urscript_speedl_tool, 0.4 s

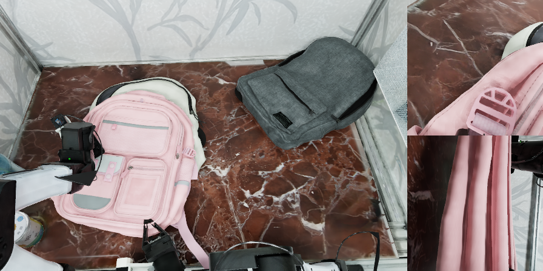R -146 725 144, -47 12 88, -7 -99 10, 42. L -377 735 384, -41 63 66, 83 -5 56, 9. Camera 789, -2 87 48, 100 2 0

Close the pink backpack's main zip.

speedl(in_tool([0.000, 0.000, 0.000, 0.00, 0.00, 0.00]), a=5) # right
rq_move(253) # right
speedl(in_tool([0.001, -0.003, 0.000, 0.02, 0.03, 0.00]), a=5) # left
rq_move(255) # left
